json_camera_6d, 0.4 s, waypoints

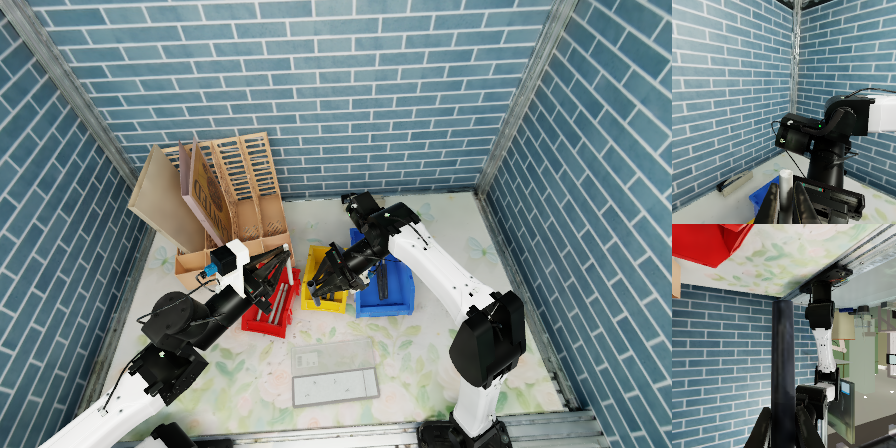R -42 134 693, -80 58 14, 43 72 -55, 14. L -95 53 586, 69 -67 28, 70 53 -47, 8. Camera 888, -2 -62 -79
{"right": {"position": [-0.042, 0.134, 0.693], "rotation": [0.422, 0.385, 0.821, 0.426, 0.715, -0.554], "gripper": 0.014}, "left": {"position": [-0.095, 0.053, 0.586], "rotation": [-0.169, -0.521, -0.837, 0.705, 0.529, -0.472], "gripper": 0.008}}

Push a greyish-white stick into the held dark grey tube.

{"right": {"position": [-0.042, 0.134, 0.693], "rotation": [0.421, 0.386, 0.821, 0.426, 0.715, -0.554], "gripper": 0.000}, "left": {"position": [-0.071, 0.053, 0.553], "rotation": [-0.268, -0.379, -0.886, 0.674, 0.583, -0.453], "gripper": 0.003}}
